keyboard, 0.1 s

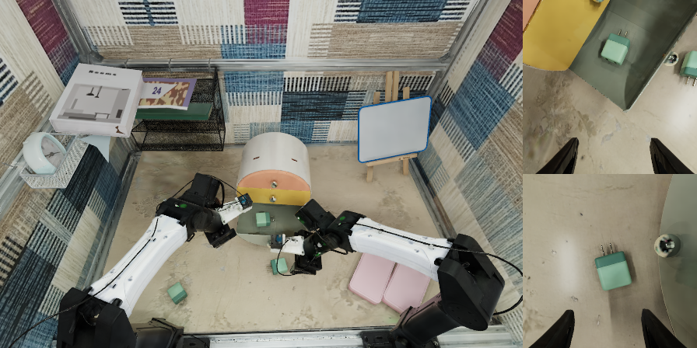R 96 804 334, -45 90 1, 6 2 100, 64. L -98 726 406, 31 87 38, 48 20 -85, 66. Camera 885, 0 77 63, 100 0 0

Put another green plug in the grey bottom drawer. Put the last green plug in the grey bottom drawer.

R> f1 x1 L> a6 f3 s5 q4
